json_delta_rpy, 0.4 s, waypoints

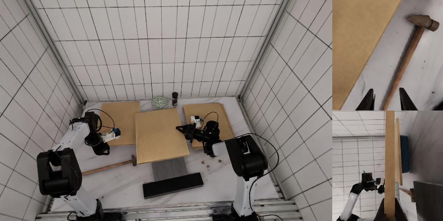R 414 -55 147, 37 93 -8, -6 -6 -100, 10. L 302 321 103, 3 -16 -99, -80 -59 8, 35. Camera -113 1 919, 65 1 -76, 2 -100 0

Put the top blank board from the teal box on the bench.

{"right": {"position": {"x": -40.5, "y": -28.6, "z": -14.6}, "rotation": {"roll": -3.4, "pitch": -1.6, "yaw": 2.6}, "grip": 0.00}, "left": {"position": {"x": -15.9, "y": -34.4, "z": -16.1}, "rotation": {"roll": 2.4, "pitch": 5.1, "yaw": -10.5}}}
